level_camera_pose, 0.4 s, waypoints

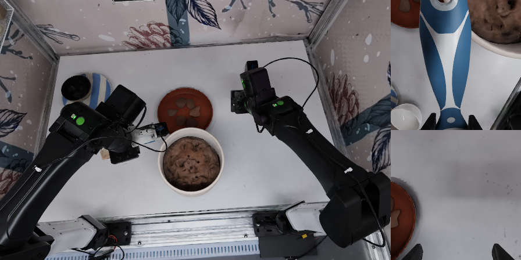R 155 672 375, -3 78 63, 100 -1 7, 67. L -187 612 193, 1 99 17, 27 16 -95, 33. Camera 840, -1 93 36, 100 1 0
R539668344497578563600499507067 L453653298501599517527516405033

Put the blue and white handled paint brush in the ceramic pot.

R539668344497578563600499507068 L484648296512598516544509411022
